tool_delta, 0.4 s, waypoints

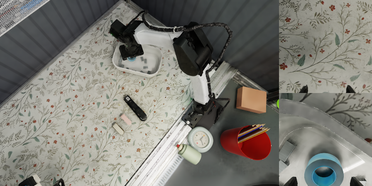R -40 721 418, -5 98 21, 95 -2 32, 59. L -308 631 -179, -30 87 40, 80 0 60, 47. Camera 760, 0 96 27, 100 0 0

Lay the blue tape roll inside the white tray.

R482516388502510501501 L500500500500500500501
